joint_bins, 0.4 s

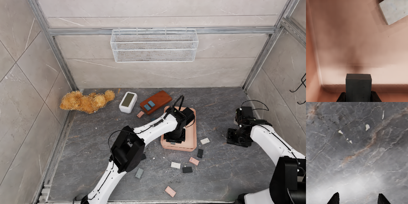R joints -4 84 55 -46 5 10, 301 -342 85, 26 -10 -96, -26 -96 3, 43. L joints -48 134 117 -67 -4 -40, 328 -49 49, 12 -2 -99, -14 -99 0, 24. Camera -122 55 885, 65 0 -76, -1 -100 -1

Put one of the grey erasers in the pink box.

113 121 120 133 120 102 121 128 129 121 136 128 128 29
